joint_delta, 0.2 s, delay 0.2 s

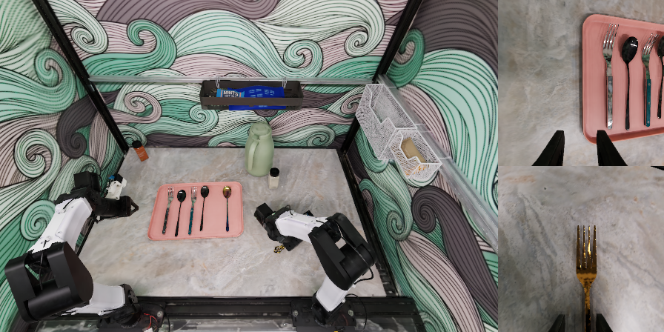R joints 34 97 48 -45 35 97, 255 -247 22, 28 -51 -81, -88 -48 -1, 32. L joints 22 82 60 -47 21 12, 313 364 126, 44 -22 -87, 4 -97 26, 32. Camera -116 -58 877, 65 -1 -76, -1 -100 1

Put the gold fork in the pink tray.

R497509482519506497501 L539523520441552560501
